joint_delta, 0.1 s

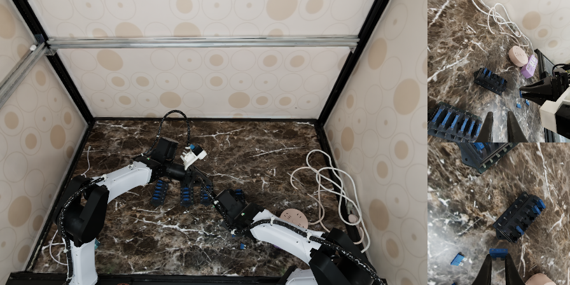R joints 44 78 41 -32 21 -11, 245 -155 73, 49 -3 -87, 67 -63 40, 16. L joints -29 117 80 -14 55 6, 350 -50 135, -9 -89 -44, -80 -20 57, 15. Camera -100 -74 929, 62 -1 -79, -2 -100 -1

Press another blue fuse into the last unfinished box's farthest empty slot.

R534469479659581792494 L485500501500500499501
